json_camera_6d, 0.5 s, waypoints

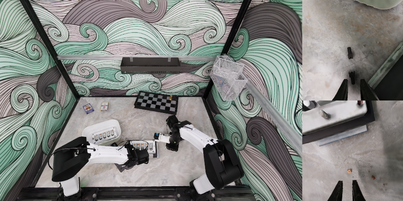R 111 287 822, -19 65 74, 27 -69 68, 15. L -171 357 799, -36 33 87, 72 -50 48, 20. Camera 854, 1 -69 -72
{"right": {"position": [0.111, 0.287, 0.822], "rotation": [-0.944, -0.327, 0.045, 0.270, -0.686, 0.676], "gripper": 0.015}, "left": {"position": [-0.171, 0.357, 0.799], "rotation": [-0.597, -0.800, 0.057, 0.718, -0.502, 0.482], "gripper": 0.020}}

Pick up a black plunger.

{"right": {"position": [0.117, 0.313, 0.848], "rotation": [-0.967, -0.109, -0.229, -0.085, -0.712, 0.697], "gripper": 0.015}, "left": {"position": [-0.175, 0.360, 0.802], "rotation": [-0.584, -0.811, 0.043, 0.718, -0.491, 0.494], "gripper": 0.019}}
